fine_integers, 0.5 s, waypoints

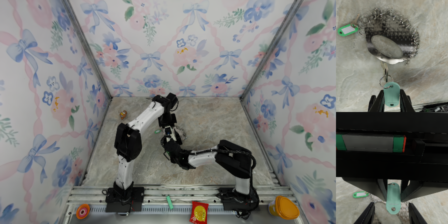R 318 59 139, 97 13 -19, 17 -96 23, 47. L 344 64 151, 3 -20 -98, 16 -97 20, 19. Camera -123 75 886, 63 0 -78, 0 -100 0
31756,5930,13872,23292,4380,19607,4664,34401,6376,15058,29284,2421,208,1896

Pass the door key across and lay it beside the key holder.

31827,5801,13926,23243,4299,19600,0,34401,6483,15041,29323,2454,209,0
